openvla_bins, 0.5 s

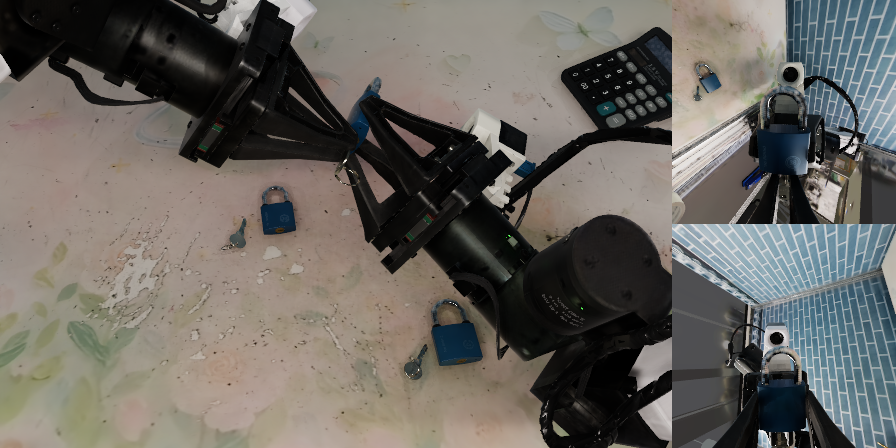R 21 -66 530, -68 -73 10, -42 50 76, 37. L -1 -58 508, 85 41 34, 51 -46 -73, 9. Camera 716, -1 -56 -83

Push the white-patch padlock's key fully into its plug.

129 127 128 128 128 130 0 128 129 127 127 128 129 7
